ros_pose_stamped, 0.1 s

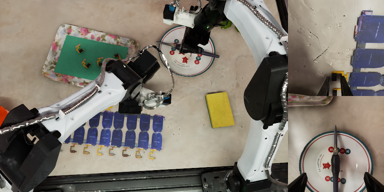R 452 -212 95, 10 32 -94, 93 -36 -2, 92. L 271 -30 20, -3 -11 -99, -98 18 1, 21. Camera 92 -29 750, 27 -4 -96, -11 -99 2
right_pose: {position: {x: 0.4522, y: -0.2115, z: 0.0954}, orientation: {x: -0.813, y: -0.557, z: -0.134, w: 0.105}}
right_gripper: {position: 0.0922}
left_pose: {position: {x: 0.2710, y: -0.0298, z: 0.0198}, orientation: {x: 0.641, y: -0.765, z: 0.031, w: 0.047}}
left_gripper: {position: 0.0205}

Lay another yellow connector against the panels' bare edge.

right_pose: {position: {x: 0.4523, y: -0.2113, z: 0.0955}, orientation: {x: -0.813, y: -0.557, z: -0.134, w: 0.105}}
left_pose: {position: {x: 0.2717, y: -0.0306, z: 0.0550}, orientation: {x: 0.644, y: -0.763, z: 0.033, w: 0.047}}
left_gripper: {position: 0.0212}
